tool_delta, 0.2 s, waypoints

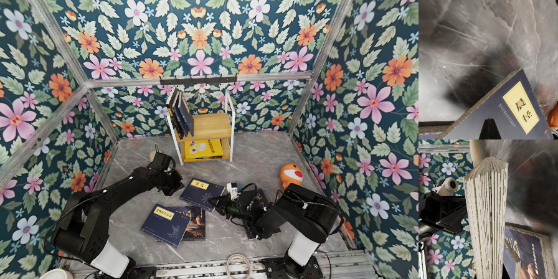R -4 737 344, -87 26 42, 23 97 -12, 8. L -141 735 422, 46 84 30, 67 -55 50, 0. Camera 821, -1 71 70, 100 2 0

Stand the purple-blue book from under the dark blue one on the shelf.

R499492493501499499492 L503526475492502506500
